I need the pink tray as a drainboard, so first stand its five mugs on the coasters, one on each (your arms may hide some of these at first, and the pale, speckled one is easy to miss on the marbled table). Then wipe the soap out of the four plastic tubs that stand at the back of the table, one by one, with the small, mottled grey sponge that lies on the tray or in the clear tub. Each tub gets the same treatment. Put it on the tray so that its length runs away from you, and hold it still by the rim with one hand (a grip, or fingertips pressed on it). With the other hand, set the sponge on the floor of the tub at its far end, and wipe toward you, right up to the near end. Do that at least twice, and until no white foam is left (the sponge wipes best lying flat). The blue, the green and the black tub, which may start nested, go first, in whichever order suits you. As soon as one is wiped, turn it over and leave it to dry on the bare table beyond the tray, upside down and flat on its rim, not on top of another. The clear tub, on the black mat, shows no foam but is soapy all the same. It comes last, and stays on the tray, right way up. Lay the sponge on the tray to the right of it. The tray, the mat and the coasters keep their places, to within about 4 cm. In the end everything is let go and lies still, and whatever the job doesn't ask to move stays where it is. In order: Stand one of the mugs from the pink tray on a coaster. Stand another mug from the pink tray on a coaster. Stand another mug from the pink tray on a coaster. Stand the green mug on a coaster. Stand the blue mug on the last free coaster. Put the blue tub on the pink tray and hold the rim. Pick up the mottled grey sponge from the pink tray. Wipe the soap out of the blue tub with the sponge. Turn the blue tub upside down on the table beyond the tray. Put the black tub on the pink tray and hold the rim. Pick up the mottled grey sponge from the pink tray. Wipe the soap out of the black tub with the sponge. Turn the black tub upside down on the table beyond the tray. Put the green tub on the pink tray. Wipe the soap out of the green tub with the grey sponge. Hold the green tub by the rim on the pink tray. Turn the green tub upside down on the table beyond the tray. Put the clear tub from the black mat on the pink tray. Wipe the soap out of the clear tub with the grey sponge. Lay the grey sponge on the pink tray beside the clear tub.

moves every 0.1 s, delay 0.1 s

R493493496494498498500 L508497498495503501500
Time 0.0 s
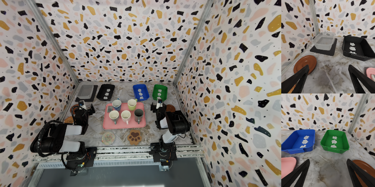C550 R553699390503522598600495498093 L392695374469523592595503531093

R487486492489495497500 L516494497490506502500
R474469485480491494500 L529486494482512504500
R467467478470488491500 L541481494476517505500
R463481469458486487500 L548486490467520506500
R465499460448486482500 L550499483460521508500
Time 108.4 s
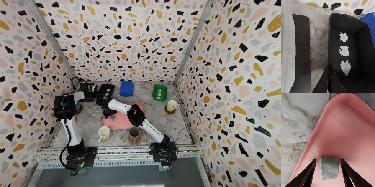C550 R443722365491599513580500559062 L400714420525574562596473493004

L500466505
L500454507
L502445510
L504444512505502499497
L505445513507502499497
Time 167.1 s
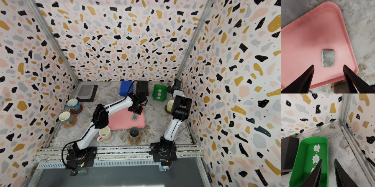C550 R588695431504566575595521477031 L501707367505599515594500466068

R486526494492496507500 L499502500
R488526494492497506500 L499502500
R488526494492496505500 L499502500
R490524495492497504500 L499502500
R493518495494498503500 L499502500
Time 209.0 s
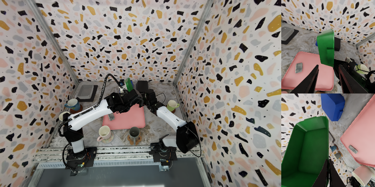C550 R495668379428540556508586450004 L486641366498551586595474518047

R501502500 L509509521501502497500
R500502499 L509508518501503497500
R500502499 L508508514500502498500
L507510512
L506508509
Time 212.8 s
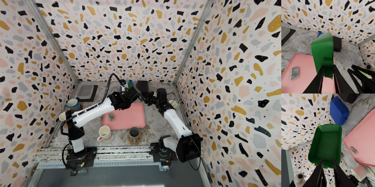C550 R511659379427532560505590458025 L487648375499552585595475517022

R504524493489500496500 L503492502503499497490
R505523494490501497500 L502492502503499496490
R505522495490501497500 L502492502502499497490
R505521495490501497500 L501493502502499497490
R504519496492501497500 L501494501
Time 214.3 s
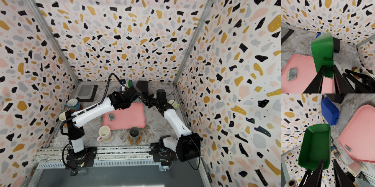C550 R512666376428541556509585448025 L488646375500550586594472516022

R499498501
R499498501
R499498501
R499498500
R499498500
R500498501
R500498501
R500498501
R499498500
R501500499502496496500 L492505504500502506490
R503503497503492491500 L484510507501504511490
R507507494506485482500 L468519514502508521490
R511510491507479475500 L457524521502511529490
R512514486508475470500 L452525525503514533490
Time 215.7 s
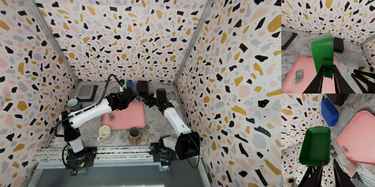C550 R513666377429546554520586453025 L480650376497550587598483513021

R512519481507472468500 L456524527504517535490
R513524477506471466500 L461524527503520535490
R516525477506471465500 L464524527503521536490
R518525478506472464500 L466523528503522536490
R519524478506472464500 L466522528504523536490
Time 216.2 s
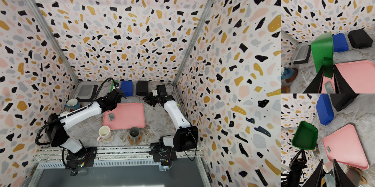C550 R517670375436566540562575476025 L456662385487545588596529500021

R519523478505472464500 L467521530504523535490
R519523478505472464500 L469519531505524535490
R520522479505472463500 L473517535505524535490
R521522480505472463500 L477515538506525535490
R522520481505473463500 L484515546506525535490
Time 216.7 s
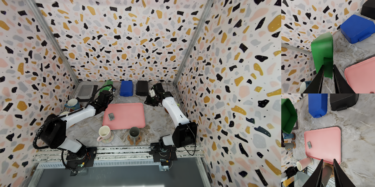C550 R522677371456584532590543508025 L435675394484540590571568482021

R523519482505474463500 L488522551505525536490
R522516484504478468500 L493528555504526538490
R521514486502482472500 L495527556504526538490
R518511487499488481500 L499524554506525535490
R515510487497493487500 L502517554508524531490
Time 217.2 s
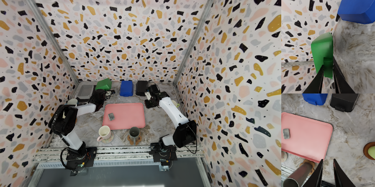C550 R526681369479592533593508537025 L423688411486536592528591468021

R512509487495496492500 L508516543510520522490
R509509486495498494500 L510520532510516513490
R508509486494499495500 L512527520508512506490
R507509486494499496500 L512530514507509502490
R506507487495499497500 L510525511507507499490
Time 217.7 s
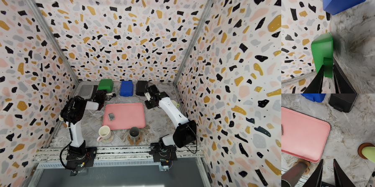C550 R528682368484593533592501540025 L422701422492532594501595467021

R504504490496499498500 L509520508507506498490
R502501494 L509515506505506498490
R500499498 L508514504503506498490
R500498500 L508512503502506498490
R499497501 L508511502502506498490
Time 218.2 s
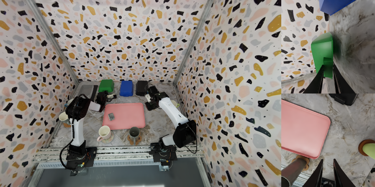C550 R530684365487595528591501541025 L422706424492528596500596472021

R499497501 L508511502501506498490
R499498501 L508511502501506498490
R499498501 L508511501501506498490
R499498501 L508511501501506498490
R499498501 L507510501500505498490
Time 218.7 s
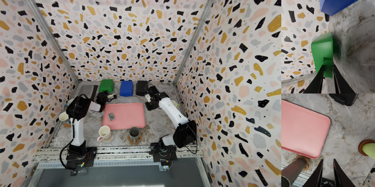C550 R530684365486595528591501541025 L422707424494527596500596473021

R499499501 L505507500499504499490
R499499501 L503506499499503499490
R500499501 L502505499
R500499502 L501505499
R500499501 L500504499
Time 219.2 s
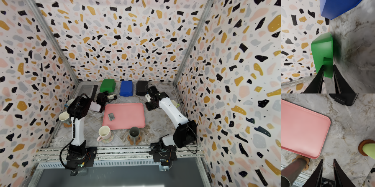C550 R530684365486595528591501541025 L424708425498525597500597475021

L500504499
L500504499
L500504499
L500504499
L500504498
L500504499
L499504499
L500504499
L500504499
L500503499
L499503499
L499503499
L499503499
L499506498497500500508
L499508497496500500500
L500513496494500500500
L499518495492499501500
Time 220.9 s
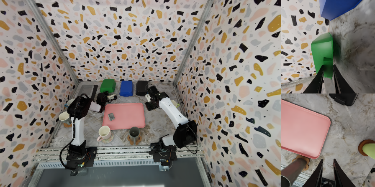C550 R530683365486595529591501541025 L424708425499526597501597474022

L498520494489499501514
L498523494487499501500
L498518495487499501496
L499509498489499500495
L500500502493500500500
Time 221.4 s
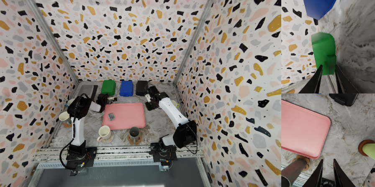C550 R530683365486595529591501541025 L424717422498540592501592460028

L500500501493500501500
L501497500495501501500
L501495500497501501500
L502493500
L502492500
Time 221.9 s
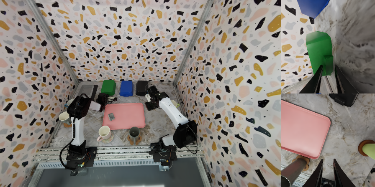C550 R530683365486595529591501541025 L423719422498545589502589455029

L502492500
L502492500
L502492500
L502493501
L501492503
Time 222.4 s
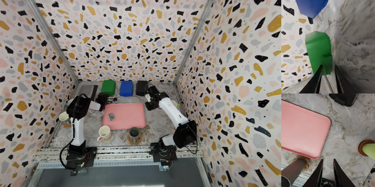C550 R530683365486595529591501541025 L423719421498547588501588453029

L501492504
L501493504
L501493504
L501493504
L500493504
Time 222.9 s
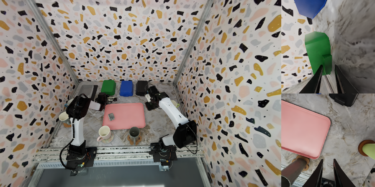C550 R530683365486595529591501541025 L423719421498548588500588452029

L500493504
L500493504
L501493503
L500494503
L500494503
L500494503
L500495502
L500496501
L499497501
L500498501
L499499500
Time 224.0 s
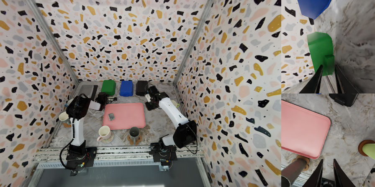C550 R530683365486595529591501541025 L424718422498547588501589453029

hold
hold
hold
hold
R488503500500500500540 L500499497
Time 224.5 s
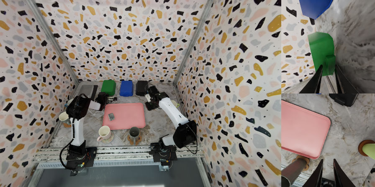C550 R530683365486595529591501541025 L424717422498546589501589454029

R476506500499499499540 L500497494
R454513499498499499524 L500493489
R440521501497501498500 L499492484
R432527502496503497500 L498483481497495494500
R431527503496504497500 L499475480496492488500
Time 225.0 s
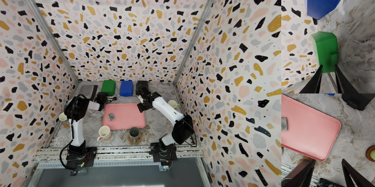C550 R514686363485595526588501548068 L423713420499544590502590456029

R431525505497506498500 L496465481494486480500
R432525504498506498500 L492463480491483473500
R432526503498505498500 L477477483488480469500
R433527501497505497500 L464487488487479467500
R434528501497504496500 L449500492486478466500
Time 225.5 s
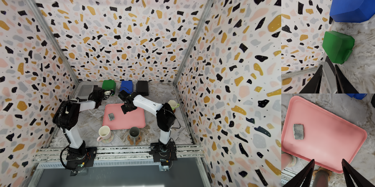C550 R482694364486596522587502550068 L421692416497543590532586460029

R436529499497504495500 L439508493485478465500
R439531496495503494500 L439509494487480464500
R442533495495503492500 L443506494489482463500
R457531495495503492500 L447504495490483462500
R472530493494503490500 L449504496491483462500
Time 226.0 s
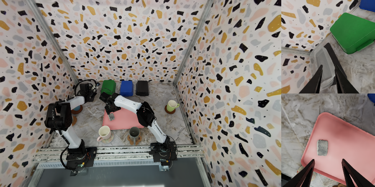C550 R449701365482596521586505551068 L394688416489553584574560471029

R496524492494503489500 L451511497491484461500
R509518494495503490500 L452522497489484461500
R519517494496503490500 L453537497487485460507
R516515495497503492500 L455544497486485459507
R514515497497502493500 L456547496487484458500
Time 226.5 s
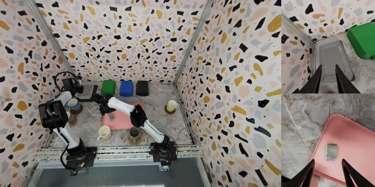C550 R441705363485597519586504550068 L368683418492557581597524493033

R513514497497502493500 L457546496488484458500
R511511498498502494500 L467543496490487464500
R508509499499501496500 L477541495490490469500
R505509501499501497500 L495534495491496478500
R503507501 L505528496493499484500
